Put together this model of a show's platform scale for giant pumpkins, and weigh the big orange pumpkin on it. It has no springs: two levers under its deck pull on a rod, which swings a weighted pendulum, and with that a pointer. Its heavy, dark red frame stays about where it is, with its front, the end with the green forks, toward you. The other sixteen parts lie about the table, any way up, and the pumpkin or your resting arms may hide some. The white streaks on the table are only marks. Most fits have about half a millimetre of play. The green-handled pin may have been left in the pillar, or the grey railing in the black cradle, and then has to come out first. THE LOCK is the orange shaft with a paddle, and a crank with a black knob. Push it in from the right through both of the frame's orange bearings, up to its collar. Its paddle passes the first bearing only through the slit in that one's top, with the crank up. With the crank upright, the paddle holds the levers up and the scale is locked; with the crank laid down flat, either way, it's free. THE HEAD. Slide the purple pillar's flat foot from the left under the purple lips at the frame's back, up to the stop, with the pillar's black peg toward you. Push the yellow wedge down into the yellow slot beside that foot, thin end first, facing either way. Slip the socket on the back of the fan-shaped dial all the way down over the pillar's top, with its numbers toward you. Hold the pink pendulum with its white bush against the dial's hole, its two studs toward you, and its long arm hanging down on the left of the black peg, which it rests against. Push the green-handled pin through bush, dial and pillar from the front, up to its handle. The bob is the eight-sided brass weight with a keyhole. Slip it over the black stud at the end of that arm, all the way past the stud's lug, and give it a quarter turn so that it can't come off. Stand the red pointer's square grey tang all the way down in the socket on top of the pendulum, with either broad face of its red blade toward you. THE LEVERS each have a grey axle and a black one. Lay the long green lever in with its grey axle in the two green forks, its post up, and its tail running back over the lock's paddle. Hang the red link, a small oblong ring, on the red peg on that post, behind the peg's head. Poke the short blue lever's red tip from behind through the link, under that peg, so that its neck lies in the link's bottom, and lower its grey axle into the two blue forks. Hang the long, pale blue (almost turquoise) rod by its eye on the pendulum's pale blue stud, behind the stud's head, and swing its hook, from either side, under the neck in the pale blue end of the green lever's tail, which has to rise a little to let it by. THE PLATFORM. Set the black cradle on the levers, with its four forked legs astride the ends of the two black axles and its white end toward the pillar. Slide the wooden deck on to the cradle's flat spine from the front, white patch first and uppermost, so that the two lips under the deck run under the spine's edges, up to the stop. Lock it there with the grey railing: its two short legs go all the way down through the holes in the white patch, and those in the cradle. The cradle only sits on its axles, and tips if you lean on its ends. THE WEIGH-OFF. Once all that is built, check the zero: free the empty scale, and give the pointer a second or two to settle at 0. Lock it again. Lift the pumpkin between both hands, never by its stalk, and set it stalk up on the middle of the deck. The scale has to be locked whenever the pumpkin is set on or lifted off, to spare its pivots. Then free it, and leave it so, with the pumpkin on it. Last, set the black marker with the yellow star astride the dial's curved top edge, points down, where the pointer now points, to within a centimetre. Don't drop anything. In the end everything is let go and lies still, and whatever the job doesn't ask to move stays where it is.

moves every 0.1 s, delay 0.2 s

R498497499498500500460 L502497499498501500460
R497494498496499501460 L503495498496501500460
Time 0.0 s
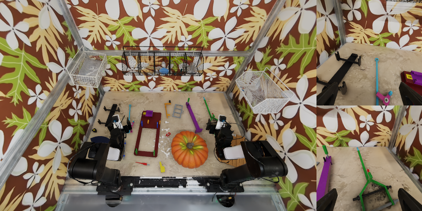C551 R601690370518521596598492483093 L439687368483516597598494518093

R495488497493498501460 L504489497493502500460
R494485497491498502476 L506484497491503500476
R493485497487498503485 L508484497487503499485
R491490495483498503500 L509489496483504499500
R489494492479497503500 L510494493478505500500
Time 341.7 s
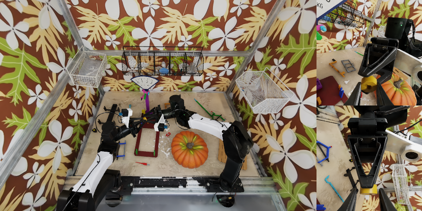C551 R484654349402517487480406529034 L484654347582501557554464424023

R523505516501503499500 L494507517488489479490
R515512518502505498500 L494505518488488477490
R508518527504509498500 L493502517489488477490
R504522538506513499500 L492500516490488477490
R502523542506514499500 L491499512492489481490
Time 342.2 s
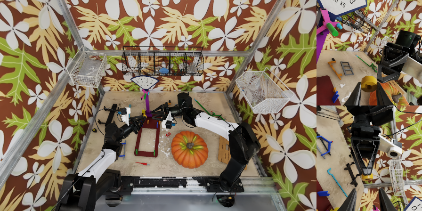C551 R492652354402517491482406527034 L483657354574493567552443436023

R501530548506516499500 L491500511492490482490
R500533551506518499500 L491502511492490482490
R501529550507518500500 L492505511491491483490
R503528552508519500500 L492508512490491482490
R505527554509519500500 L491507512490490481490
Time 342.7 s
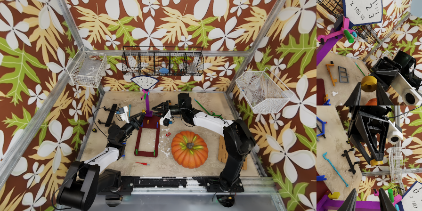C551 R493660367402517509485404524034 L482656360564486575545428448023

R505523548508517500500 L492507510491491483490
R506520544508516500500 L491506511490490481490
R506514540508515501500 L490505513489489479490
R505507531507511502500 L490507516487488477490
R504505524505508501500 L489507518487487476490
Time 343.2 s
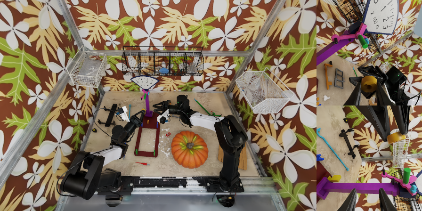C551 R494668380405517526488403520034 L481657364553483583534415461023

R503503518504505501500 L488503519488487475490
R502503515503504501500 L488501520489486474490
R502503515503504501500 L488501519489486475490
R502504514503504501500 L488503519489487475490
R502504512502503500500 L488505518488487476490
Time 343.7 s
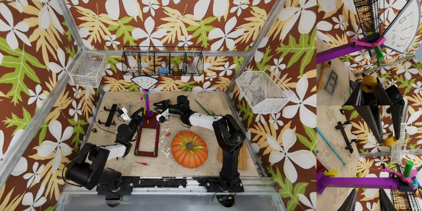C551 R494668383406515530489402517034 L479659371536485592514403478023

R501503508 L489510518486488477490
R500499504 L490514517485488478490
L491517517485489479490
L492520516485490482490
L493520514486491483490
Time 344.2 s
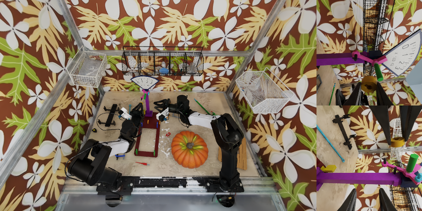C551 R495669386407515533490402516034 L477657378519486597489401488023

L494518513489493489490
L496516511491495493490
L497516510493497497490
L497514510494498498490
L497513510495499499490
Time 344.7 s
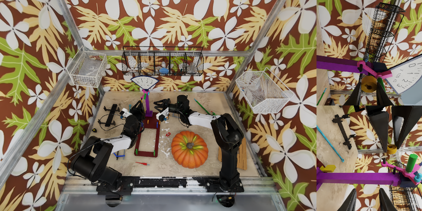C551 R495669386407515533490402516034 L475658383510493599476403495023

L497511509496499499490
L497511507496499499490
L498510504497499500490
L499510502497500500490
L499509501497500500490
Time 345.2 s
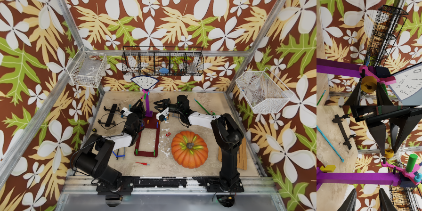C551 R495669386407515533490402516034 L475659385509494599475403496023

L498509501
L498509501
L499508501
L500508500
L501506500
L500504500
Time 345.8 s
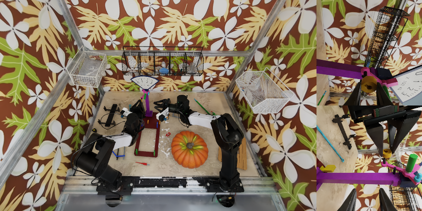C551 R495669386407515533490402516034 L475661386508496600475403498023

L500503500
L500502499
hold
hold
L502501499
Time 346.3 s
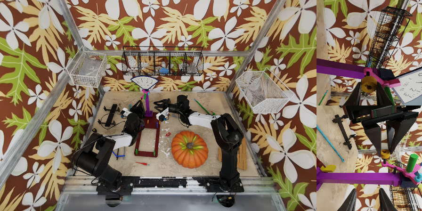C551 R495669386407515533490402516034 L475661386509497600475403499023

L504501499500500499490
L504501500
L503500501500499498490
L504498501
L504496501
L503496501
L502495502
L502495501
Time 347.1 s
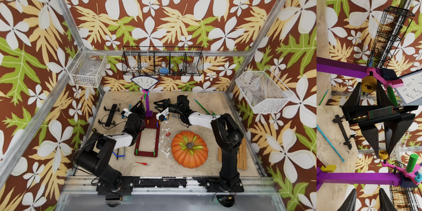C551 R495669386407515533490402516034 L475663386509498600474403500023

L502494501
L502493501
L501494501
L500496501
hold
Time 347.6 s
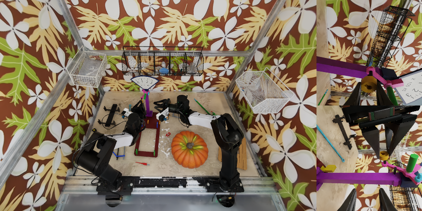C551 R495669386407515533490402516034 L476662386508497600474404499023

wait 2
L501500501
L501499502
L499500504500499499490
L497499505
L496500504
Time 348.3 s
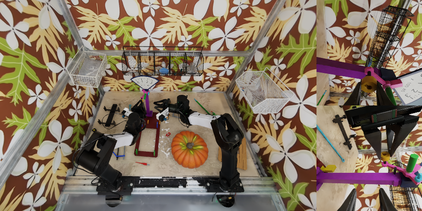C551 R495669386407515533490402516034 L476661387508497600473404499023

L496500504
L498500504
L497500505
L497501506
L497501504
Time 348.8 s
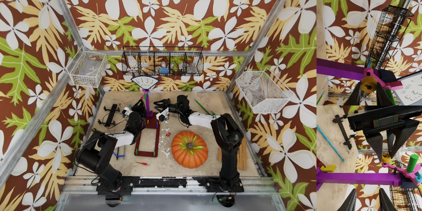C551 R495669386407515533490402516034 L476661388508496600472404498023

L497501503
L498500501
L498500501
L498500501
L498500501
L498500501
hold
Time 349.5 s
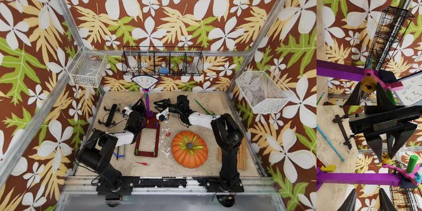C551 R495669386407515533490402516034 L476661389507496600472404498023

hold
hold
hold
hold
hold
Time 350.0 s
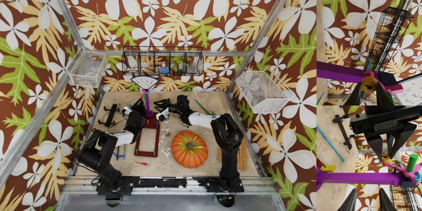C551 R495669386407515533490402516034 L476661389507496600472404498023

L500501502
L500500504500500502490
L500500506
L500500506500501503490
L501501506499501504490
L502501506499501505490
L502501504500501505490
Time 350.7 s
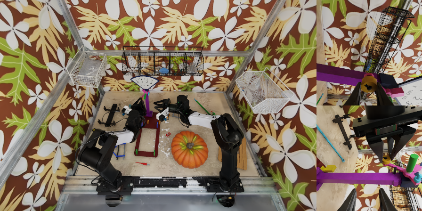C551 R495669386407515533490402516034 L475661391507496600473404498023

L502502502500501504490
L501502501500501503490
hold
hold
hold
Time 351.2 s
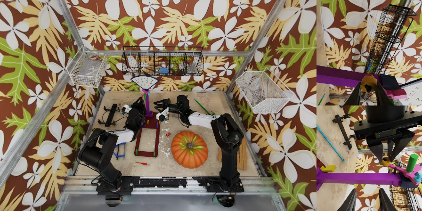C551 R495669386407515533490402516034 L476661392509497600475403499023

hold
hold
hold
hold
hold
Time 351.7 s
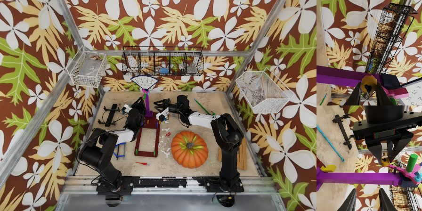C551 R495669386407515533490402516034 L476662392509497600477403500023

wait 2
L500499499501499504490
L501499499502500509490
L501499500502500515490
L500500500503500519490
L499500500503500522490
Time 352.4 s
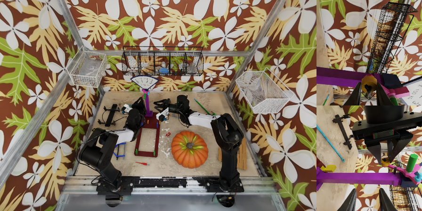C551 R495669386407515533490402516034 L476661392509497600483401499023

L499500500503500523490
L500501500503500524490
L501501499503500525490
L501502499503501525490
L500502499503501525490
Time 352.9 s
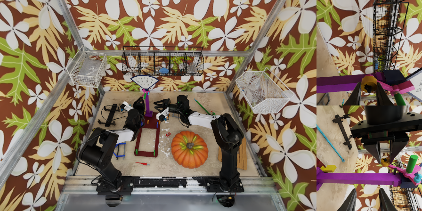C551 R495669386407515533490402516034 L476662393510496599510401495023

L500502499503500525490
L500502499502500525490
L501503499502500525490
L500503499502500525490
L500503499502499525490
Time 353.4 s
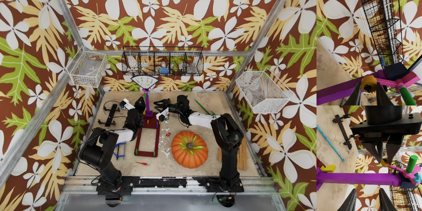C551 R495669386407515533490402516034 L475662393511496599538408492023

L500503499502499526490
L500504498502499526490
L500504498502499526490
L500504498501499525490
L500504498501499525490
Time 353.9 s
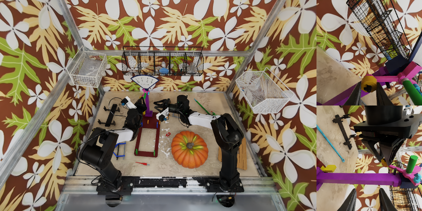C551 R495669386407515533490402516034 L475662393511496599564424490023

L500504498501499525490
L500504499501499526490
L500504499501499526490
L499504499501499526490
L499504499501499525490
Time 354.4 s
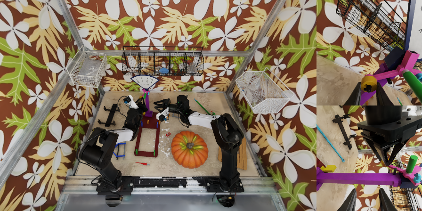C551 R495669386407515533490402516034 L475662393511496599583446489023

L499504499501499525490
L499504499501499524490
L499504499500499523490
L499504498500499516490
L499504499499500510490
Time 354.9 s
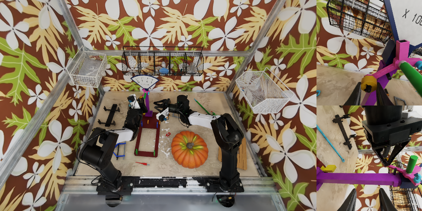C551 R495669386407515533490402516034 L474662393511496599595472489023

L499504499498500505490
L499504498498500503490
L499504498
L499504498
L499504498
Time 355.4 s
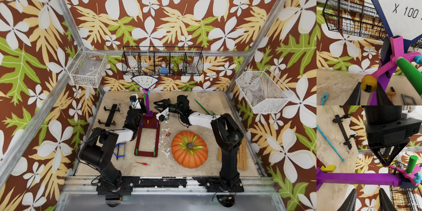C551 R495669386407515533490402516034 L474662393511497599597479489023

L499503499
L498503499
L498502499
L498502499
L498502499
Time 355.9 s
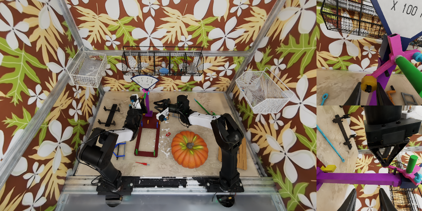C551 R495669386407515533490402516034 L475663393512498599597480488023

L498502499
L499502499
L499502499
L499502499
L499502499
L499502500
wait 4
L500501500500500500515
L500500500500500500515
L500500500500500500513
L502497500
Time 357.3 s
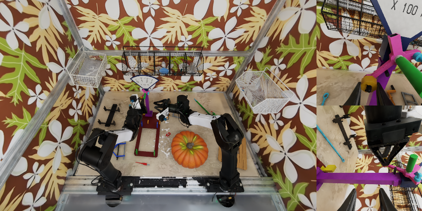C551 R495669386407515533490402516034 L474664393511499599597481489035

L504495500
L504494500
L504494500
L504494500
L503494500
L503494500
L502495500
L502495500
L502495500
L501495501
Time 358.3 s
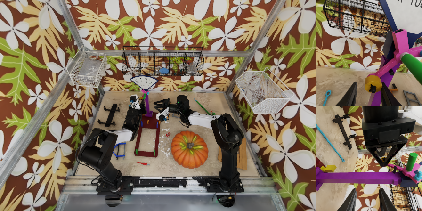C551 R495669386407515533490402516034 L473664393511500599598481489036

L501497501
L501497501
L501498501
L501498501
L501498501
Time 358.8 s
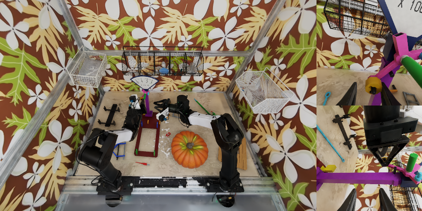C551 R495669386407515533490402516034 L473663393511499599597480489036

hold
hold
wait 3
R498504491496502499500 L502501492
R495508482492504497500 L503501483500501500500
R495515470486508495500 L501501475
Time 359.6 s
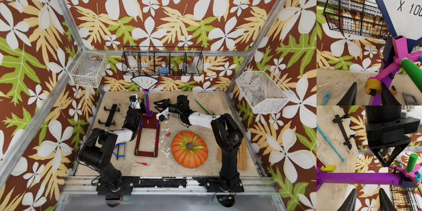C551 R495669386407515533490402516035 L474663393511498599597480489036

R494517459481510494500 L496501469
R495513455479512494500 L485495472499499501500
R497512459478515493500 L476491475
R501515464479516493500 L469486479497498502500
R503519467479516492500 L465487482494498504500
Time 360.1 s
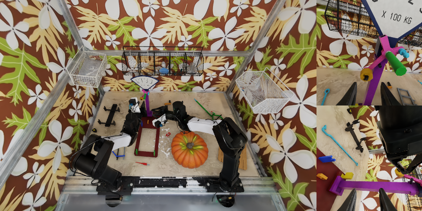C551 R491675372412529537485408536035 L473658384513495599597479486036

R506519473481514493500 L472496486492500505500
R506518474482513493500 L479496489489501506500
R506518471482513493500 L484493492488502507500
R505516471484512494500 L487489494489502507500
R504517466482512493500 L492481497490501507500
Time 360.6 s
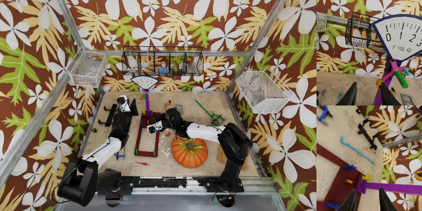C551 R489682362421545542484420557035 L461647378510496599598481490036

R504519463479514492500 L499481500488501507500
R504521459477516491500 L505490508486501508500
R503519457477516492500 L507497512486500508500
R502514458477517492500 L507515518486499508500
R502511460478518493500 L508531523486499508500
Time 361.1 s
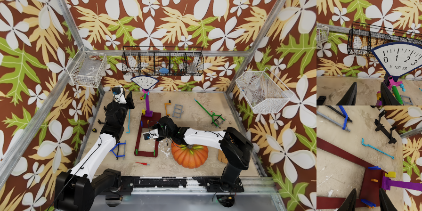C551 R488691346433564538485438577035 L460630380510499599598484490036

R502512460478518492500 L501540523488498507500
R503517459477518491500 L495539521491497506500
R504522459476518490500 L493524512495497504500
R505527459476517489500 L494512506498498503500
R506529458476517488500 L494503501
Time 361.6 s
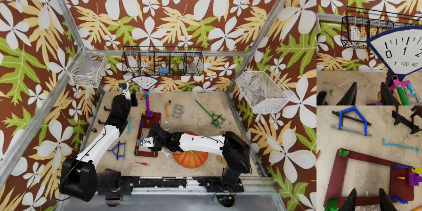C551 R485694330444577530496461592035 L463642388511513599599489491036

R506527457477516488500 L494502501
R506519470483512491500 L494503501
R506516472484511492500 L494503501
R505515474485510493500 L495503500
R503514474486509494500 L496504500
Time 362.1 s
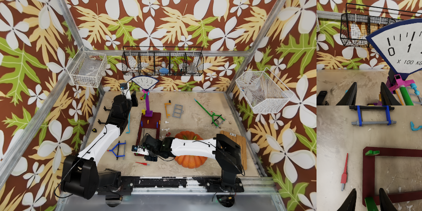C551 R484702317457588519508483598035 L463641388510513599599490491036

R502514472486507494500 L498504500
R503512475488506494500 L499504500
R502510479489505495500 L500504500
R503508481490504495500 L500504499
R503507485492502496500 L500504499
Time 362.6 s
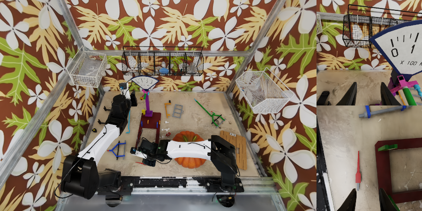C551 R484706310463592512518495598035 L462641389509512599599491492036

R503508488494501497500 L500504500
R502510489496500497500
R501511490497500497500
R500513490497499498500
R500509491497499498500
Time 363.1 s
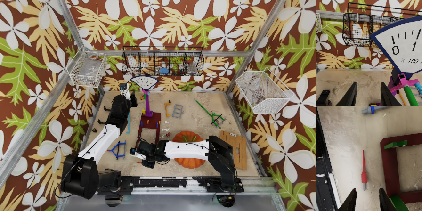C551 R484708308465593508521499598035 L462642388509513599599491493036

R499506493
R500504493
R499503493
R499502494
R499502494
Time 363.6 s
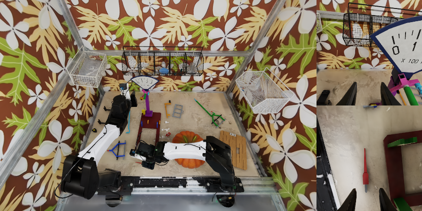C551 R484710308467594507521500598035 L462642388508513599599491493036

R500502494
R500501496
R501501498
hold
hold
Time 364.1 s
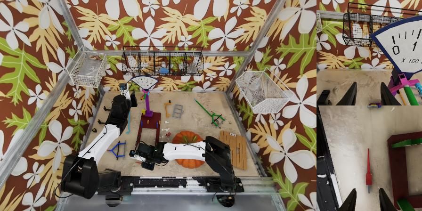C551 R483710306466594506520501598035 L462642388508513599599491493036

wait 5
R500508503
R498514505501500500500
R498516505
R496516504
R496513504
R496513504
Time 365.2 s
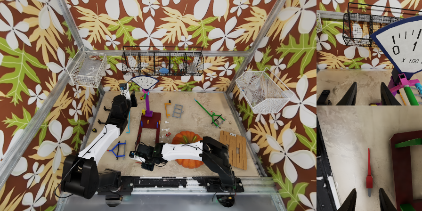C551 R483714306468594505520502598035 L461642388508513599599491493036

R497513503
R498510503
R498509502
R497509501501498501500
R497510500
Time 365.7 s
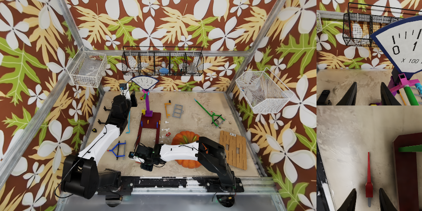C551 R481717306467594505520502598035 L462642388508513599599491493036

R498508500
R499505501
R499503501
R500502502
R500502502
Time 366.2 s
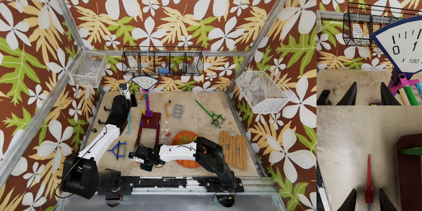C551 R481719307467594505520502598035 L462642388508513599599491493036

R500502502
R501503501
R502503500
R502502500
hold
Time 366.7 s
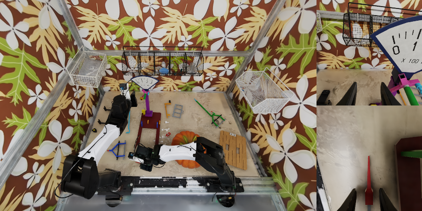C551 R480720307466594505519501598035 L462642388508513599599491493036

hold
hold
R500500500500500500465
R500500500500500500465
R500500500500500500486
